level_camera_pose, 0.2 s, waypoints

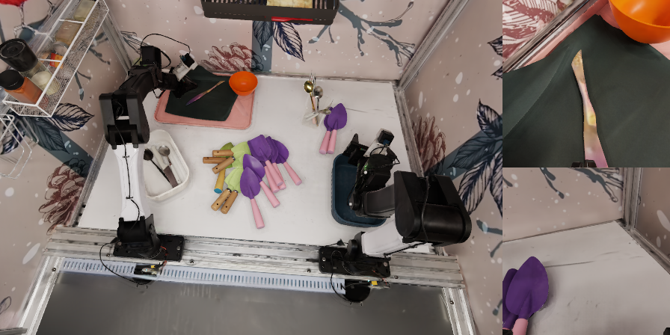R 386 720 460, 32 18 93, 94 7 -33, 88. L -216 779 754, 66 62 43, 53 3 -85, 0. Camera 843, 1 89 45, 100 -1 0
R597680365532518593594507467088 L446695438566562543553503415000

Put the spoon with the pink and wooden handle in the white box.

R596680365 L447696436569561539551498414000
